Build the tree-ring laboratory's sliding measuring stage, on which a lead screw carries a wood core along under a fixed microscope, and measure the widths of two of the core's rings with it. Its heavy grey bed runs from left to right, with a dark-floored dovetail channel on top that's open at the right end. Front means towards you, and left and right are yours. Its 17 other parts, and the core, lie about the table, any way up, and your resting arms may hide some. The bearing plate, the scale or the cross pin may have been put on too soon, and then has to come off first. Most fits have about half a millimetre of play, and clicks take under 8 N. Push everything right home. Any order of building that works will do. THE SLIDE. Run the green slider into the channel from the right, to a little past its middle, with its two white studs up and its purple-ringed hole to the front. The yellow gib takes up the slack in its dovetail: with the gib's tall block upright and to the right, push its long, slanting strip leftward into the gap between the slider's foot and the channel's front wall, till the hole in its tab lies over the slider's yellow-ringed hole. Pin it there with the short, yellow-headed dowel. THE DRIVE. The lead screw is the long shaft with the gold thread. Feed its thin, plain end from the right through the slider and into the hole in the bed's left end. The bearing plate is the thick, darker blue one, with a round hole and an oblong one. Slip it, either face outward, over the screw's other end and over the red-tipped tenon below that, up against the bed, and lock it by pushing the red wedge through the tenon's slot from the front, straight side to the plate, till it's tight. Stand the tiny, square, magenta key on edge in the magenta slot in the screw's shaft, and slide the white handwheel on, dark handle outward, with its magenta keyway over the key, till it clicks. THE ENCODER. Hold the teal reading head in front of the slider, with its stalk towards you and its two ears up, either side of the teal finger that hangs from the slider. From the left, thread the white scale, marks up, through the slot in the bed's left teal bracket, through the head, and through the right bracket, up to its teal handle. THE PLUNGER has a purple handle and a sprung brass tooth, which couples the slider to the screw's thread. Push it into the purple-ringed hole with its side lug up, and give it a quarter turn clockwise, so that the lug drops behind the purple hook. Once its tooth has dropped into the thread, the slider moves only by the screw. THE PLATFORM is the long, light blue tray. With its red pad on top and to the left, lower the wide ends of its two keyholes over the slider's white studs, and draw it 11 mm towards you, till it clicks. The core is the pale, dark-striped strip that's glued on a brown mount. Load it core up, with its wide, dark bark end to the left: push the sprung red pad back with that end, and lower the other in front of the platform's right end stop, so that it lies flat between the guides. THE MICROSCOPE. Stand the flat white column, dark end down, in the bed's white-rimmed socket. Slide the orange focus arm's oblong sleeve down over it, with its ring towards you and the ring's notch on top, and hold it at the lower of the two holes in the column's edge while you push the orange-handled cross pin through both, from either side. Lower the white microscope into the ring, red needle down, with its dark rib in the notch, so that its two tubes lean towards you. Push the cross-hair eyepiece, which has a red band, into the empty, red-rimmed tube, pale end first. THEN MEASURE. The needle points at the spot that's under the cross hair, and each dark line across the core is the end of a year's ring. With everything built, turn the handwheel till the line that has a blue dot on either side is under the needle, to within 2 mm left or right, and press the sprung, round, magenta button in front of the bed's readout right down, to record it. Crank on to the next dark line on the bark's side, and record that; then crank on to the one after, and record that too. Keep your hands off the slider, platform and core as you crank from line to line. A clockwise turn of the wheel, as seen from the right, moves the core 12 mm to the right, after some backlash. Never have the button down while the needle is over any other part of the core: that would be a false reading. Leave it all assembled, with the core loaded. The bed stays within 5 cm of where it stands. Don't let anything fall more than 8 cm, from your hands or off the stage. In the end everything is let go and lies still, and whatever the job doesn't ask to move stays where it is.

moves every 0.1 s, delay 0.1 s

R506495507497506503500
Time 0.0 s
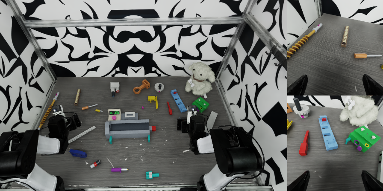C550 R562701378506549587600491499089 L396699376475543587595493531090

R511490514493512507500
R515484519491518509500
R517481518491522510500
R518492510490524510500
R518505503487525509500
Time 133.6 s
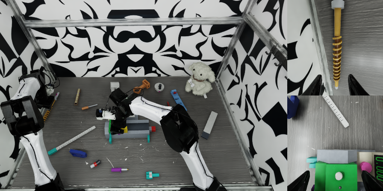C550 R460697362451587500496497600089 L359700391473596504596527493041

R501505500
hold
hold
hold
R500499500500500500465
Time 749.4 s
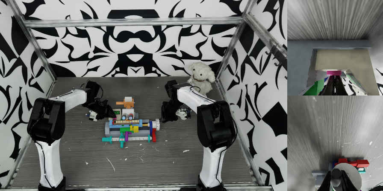C550 R527698372472596497504499400016 L462702380564577501498500600000

R501498498 L494514494497500504500
R501498498 L494514494497500504500
R501498498 L495513494497500503500
R501498498 L495512494497500503500
R501498498 L495512494497499503500
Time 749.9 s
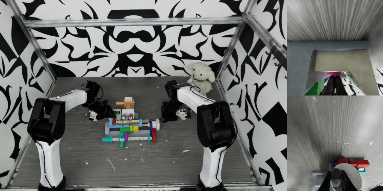C550 R527698372472596498504499400016 L462702380564577501499500600000

R501498498 L496512493497499503500
R501498498 L496512493497499503500
R501498498 L495512494497499504500
R501498498 L495512494497499504500
R501498498 L495512494497499504500
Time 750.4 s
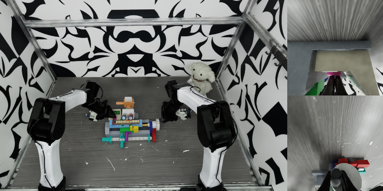C550 R527698372472596498504499400016 L462702380564577501499500600000

R501498499 L495512494497499504500
L495512494497499504500
L496504495498500503500
L498496496
L499488497499500502500
L500480498500500501500
L500481498
L501481499
L502482500
L502481501
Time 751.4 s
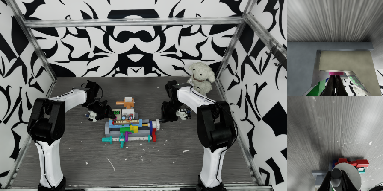C550 R527698372472596498504499400016 L461702379563578499499502600000

L502481502
L503482502503500499500
L503485502503500498500
L503488503503500498500
L504489505503500497500
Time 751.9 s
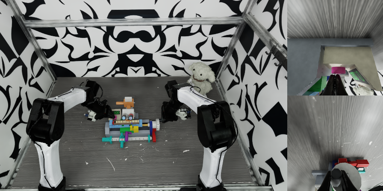C550 R527698372472596498504499400016 L461700379561579499499503600000

L503492505503500497500
L503494504502500497500
L503496503502500498500
L503496503
L502497503
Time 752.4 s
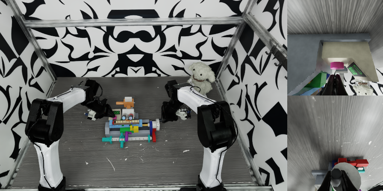C550 R527698372472596497504499400016 L461699379562579500499501600000

L502498502
hold
hold
hold
hold
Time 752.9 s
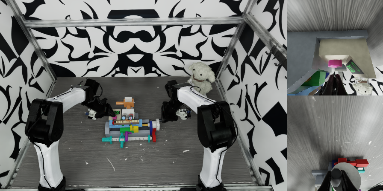C550 R527698372472596497505499400016 L461698380563578501499499600000

R500503501
R501505502
R501508503
R501510504
R501512505
R501515505
R500517504
R500520504
R500523502
R499525501
R499527498
R499527495
R499526492
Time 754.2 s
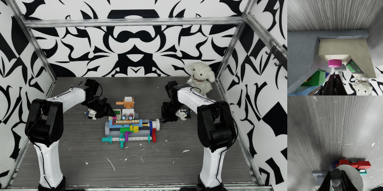C550 R527699373471596499505501400016 L461698380563578501499499600000

R500525488
R500523485497500498500
R500520483497500498500
R500517481497500498500
R500516478496499498500
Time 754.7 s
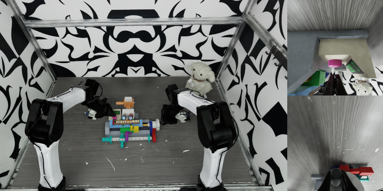C550 R527703372470595502504503400016 L461698380563578501499499600000

R500515476495499497500
R500514474494499497500
R501513471493499497500
R501511468492499497500
R501510467491499497500
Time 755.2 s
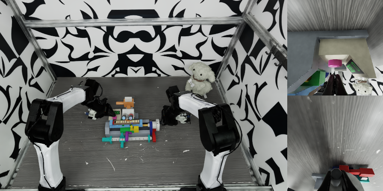C550 R527703372469595506503508400016 L461698380563578501499499600000

R501509465490498496500
R501507463489498496500
R501505461489498496500
R501504460488498497500
R501503460487498497500
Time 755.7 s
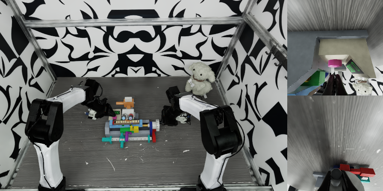C550 R527702371469595510502511401016 L461698380563578501499499600000

R501504459486498497500
R501506458485498497500
R501507458484498496500
R502508458484498496500
R502509460484498496500
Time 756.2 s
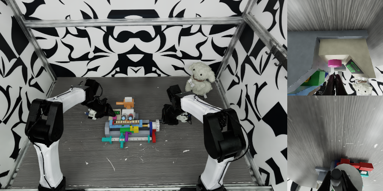C550 R527698371469594513502514401016 L461698380563578501499499600000

R501509461484497496500
R502509463484498496500
R502509466484498496500
R502509469485498496500
R503508472486499496500
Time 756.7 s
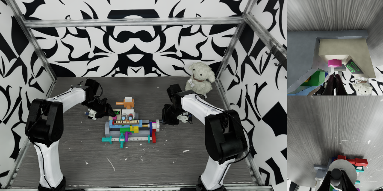C550 R527695368469595509502511401016 L461698380563578501499499600000

R502508476488499497500
R502507481490499497500
R502506487492499497500
R502504491493499497500
R502503495494499497500
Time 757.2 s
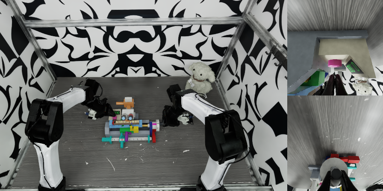C550 R527694365469595503503504400016 L461698380563578501499499600000

R502502497495499497500
R502501500496499497500
R502500502496499497500
R501499505497499498500
R501499507
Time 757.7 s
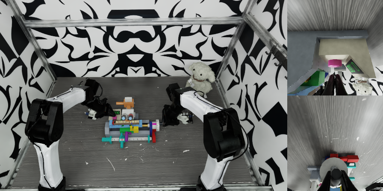C550 R527694365470595499503500400016 L461698380563578501499500600000

R501499509
R501499512
R501501514
R501502516
R501503515503499499500
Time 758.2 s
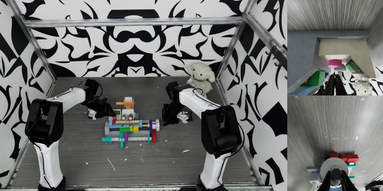C550 R527694366471596495503496400016 L461698380563578501499500600000

R501505516503499499500
R501507517503499499500
R501507517503499499500
R501507515503499499500
R501507513503499499500
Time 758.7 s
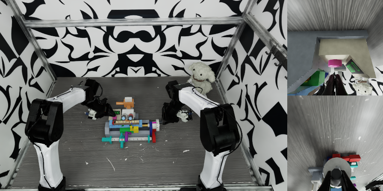C550 R527694367471595495503496400016 L461698380563578501499500600000

R501506513503499498500
R501507512503499498500
R501507512503499499500
R501506511504499499500
R501505509503500499500
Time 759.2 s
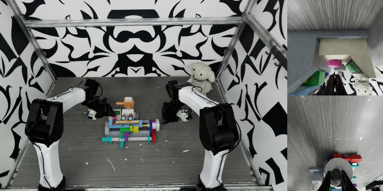C550 R527695368471595495504496400016 L461698380563578501499500600000

R501504507
R501504505
R501503504
R502502502
R501502502
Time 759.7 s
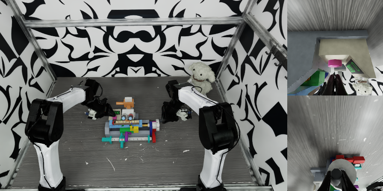C550 R527695370470595496504497400016 L461698380563578501499500600000

R501502502
R501502502
R502501501
hold
hold
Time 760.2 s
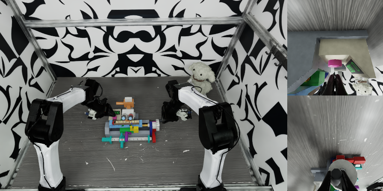C550 R527696370470595496504497400016 L461698380563578501499500600000

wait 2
R501503501
R501504502
R501506503501501499500
R501507505
R501508505
R501509504
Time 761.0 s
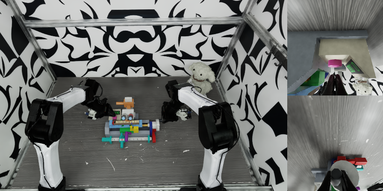C550 R527696371471596497504498400016 L461698380563578501499500600000

R501510504
R501510503
R501511502
R501512501
R500513500
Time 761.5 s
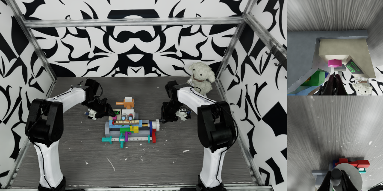C550 R527698372471596498504499400016 L461698380563578501499500600000

R500514498
R500514497
R499514495
R499512495
R499510495
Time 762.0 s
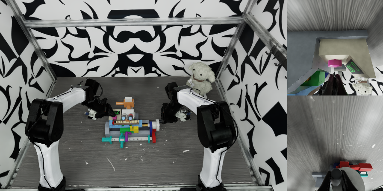C550 R527701372471596499504500400016 L461698380563578501499500600000

R499508495
R499507495
R499507495
R499506495
R499506495
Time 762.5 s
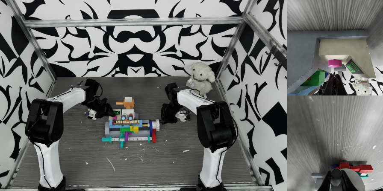C550 R527701372471596500504501400015 L461698380563578501499500600000

R499506495
R500506495
R500506495
R500505495
R499504496
R500503496
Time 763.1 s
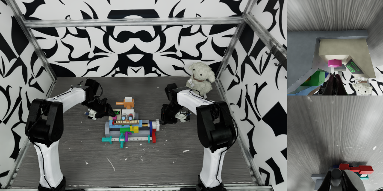C550 R527702372471596500504501400015 L461698380563578501499500600000

R500503496
R499503496
R500503496
R500502497
R499501497
R499501497
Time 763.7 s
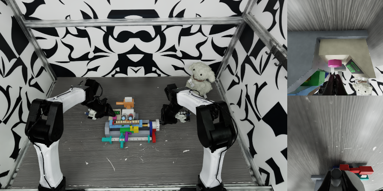C550 R527703372472596499503500400015 L461698380563578501499500600000

R500501497
R500501497
R500501497
R499501497
R500501497
R500501497
R499501497
R499503495
R500504494
R500506492
R500505492
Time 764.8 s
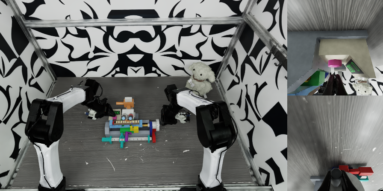C550 R527704371472596499503500400015 L461698380563578501499500600000

R500504491
R500503491
R500504489
R500505486
R500506484
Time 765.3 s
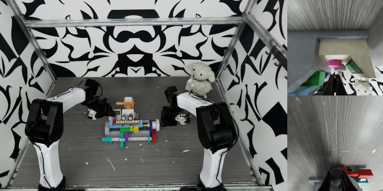C550 R527705370471596500502501400015 L461698380563578501499500600000

R500505482497499499500
R500505479496498499500
R501505477495499499500
R501504474494498499500
R501503472493498499500
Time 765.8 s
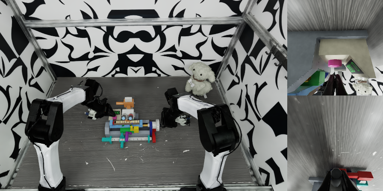C550 R527705369471596505502505400015 L461698380563578501499500600000

R501501470492498499500
R501500467491498499500
R501497466490498499500
R501494466490498500500
R501490468490498500500
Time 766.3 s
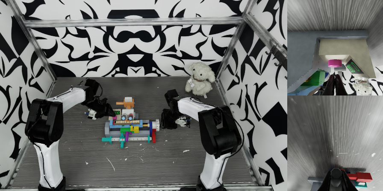C550 R527706368472596507502507400015 L461698380563578501499500600000

R500487469491498500500
R500484470491497500500
R500481471491497501500
R501478473491497501500
R501475476492498502500
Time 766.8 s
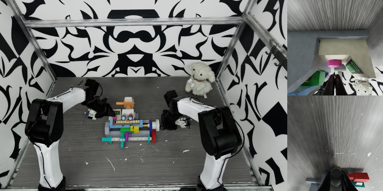C550 R527706366473596506501506400015 L461698380563578501499500600000

R501472480493498502500
R501470484494498502500
R501468488495498502500
R501467493497499503500
R501468498499499503500
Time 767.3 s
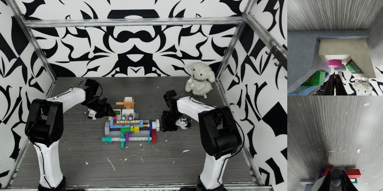C550 R527704362474597498502499400016 L461698380563578501499500600000

R501468503501499503500
R500468507502499503500
R500469512503499503500
R500471516504499503500
R500474520505499504500
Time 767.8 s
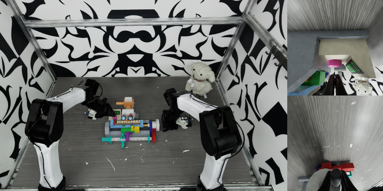C550 R527700360475597493503493400015 L461698380563578501499500600000

R500477523506499504500
R500479526507499504500
R499480528509499504500
R498481531510499504500
R498482532511500504500
